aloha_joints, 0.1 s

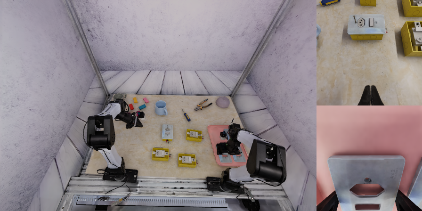R joints -11 82 37 -48 -1 -18, 189 -344 17, -3 1 -100, 10 -100 -1, 75. L joints 7 97 66 -65 45 97, 286 220 124, 2 -71 -70, -100 -3 0, 0. Camera -186 57 890, 65 6 -76, 9 -100 0
[0.120, 1.699, 1.157, -1.131, 0.779, 1.690, 0.00, -0.194, 1.437, 0.651, -0.838, -0.012, -0.306, 0.84]

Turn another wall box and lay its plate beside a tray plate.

[0.120, 1.699, 1.157, -1.131, 0.779, 1.690, 0.00, -0.197, 1.430, 0.664, -0.832, -0.011, -0.293, 0.70]
